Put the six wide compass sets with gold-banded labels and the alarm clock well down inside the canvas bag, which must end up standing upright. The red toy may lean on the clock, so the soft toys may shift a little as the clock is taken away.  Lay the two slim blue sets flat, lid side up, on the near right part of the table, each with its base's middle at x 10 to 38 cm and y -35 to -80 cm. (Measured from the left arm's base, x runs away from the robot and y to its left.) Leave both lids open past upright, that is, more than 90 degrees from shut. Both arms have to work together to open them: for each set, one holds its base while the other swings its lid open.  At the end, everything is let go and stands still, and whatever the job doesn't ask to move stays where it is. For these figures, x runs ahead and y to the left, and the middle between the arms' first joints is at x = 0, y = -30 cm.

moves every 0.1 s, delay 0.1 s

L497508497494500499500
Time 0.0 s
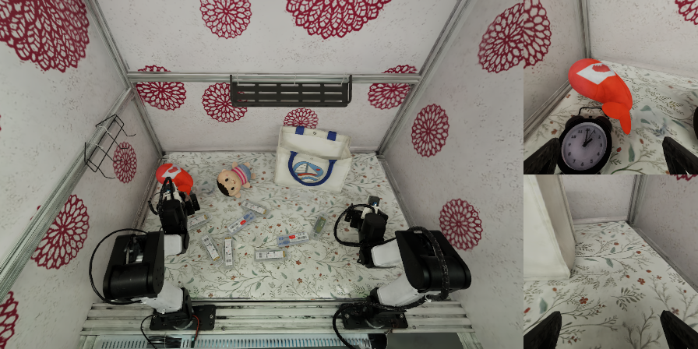C550 R605697374532528591595493469093 L421694383468532589594499534093

L493516494488501497500
L489525491481501496500
L486525490478501495500
L492519493483502496500
L494520492482503497500
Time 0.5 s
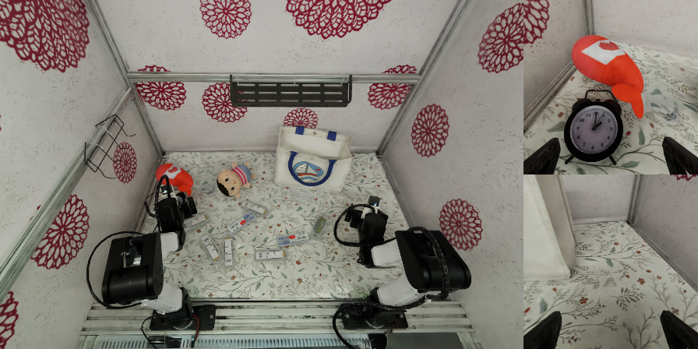C550 R605697374532528591595493469093 L418701381469547582594501535093

L495521491483503497500
L493518492484502498500
L494515494487502498500
L495515494488502498500
L495514495489502498500
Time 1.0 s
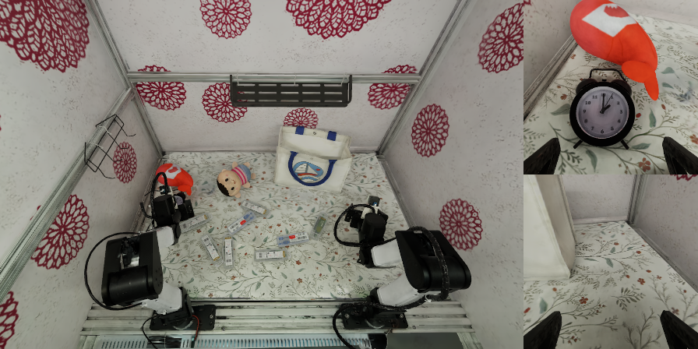C550 R605697374532528591595493469093 L415706378472562573594503533093

L495513495489502498500
L495512496490502499500
L495511496491502499500
L496511496491502499500
L497508497494501499500
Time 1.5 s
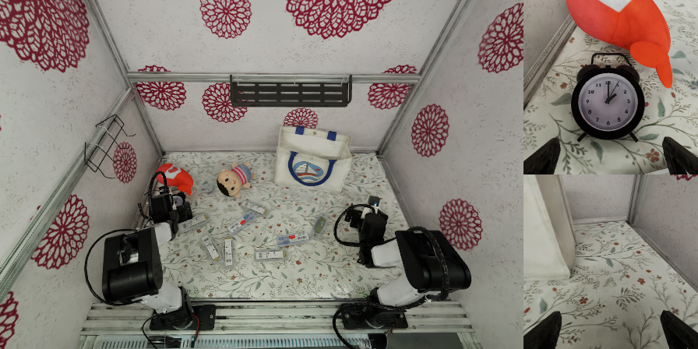C550 R605697374532528591595493469093 L414710376475570567595504531093

L497504499496501500500
L498502500
L497501501
L497501501
L497500502
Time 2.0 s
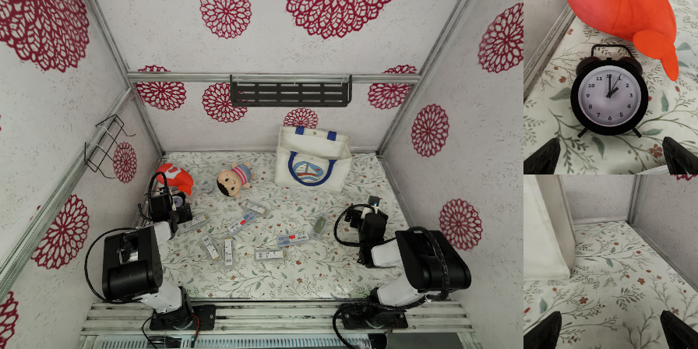C550 R605697374532528591595493469093 L414712375476573564595505531093

L498500501
hold
hold
hold
hold
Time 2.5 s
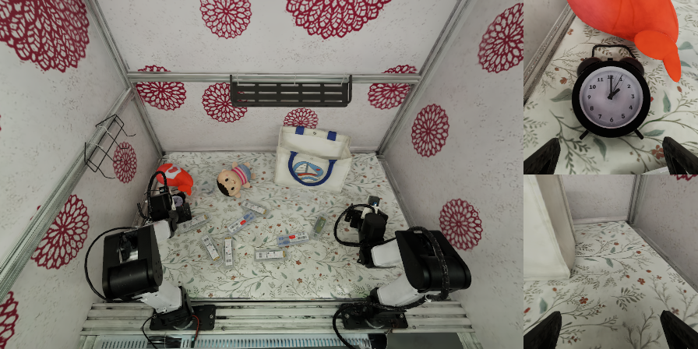C550 R605697374532528591595493469093 L413712375476573564595506530093

hold
L498506506
L496512512
L494516518
L493514521
L492506525504500501500
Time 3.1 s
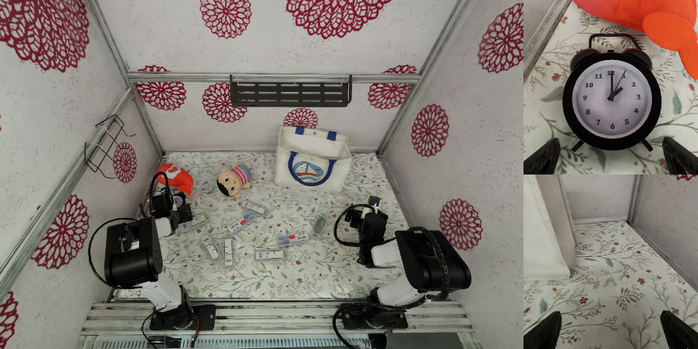C550 R605697374532528591595493469093 L413718377476576560595506530093

L491502528505500501500
L491499530505500501500
L491499529505500501500
L494498520504500501500
L497498511503500501500
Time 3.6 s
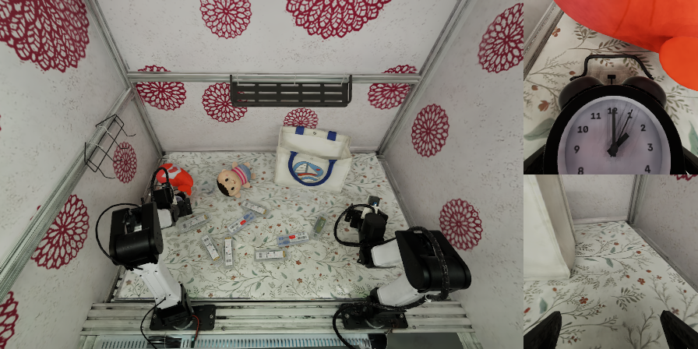C550 R605697374532528591595493469093 L410721387476575562595505530093

L499497504
L499497503
L499497503
L499497503
L499498503502500501460
L500498502501500500460
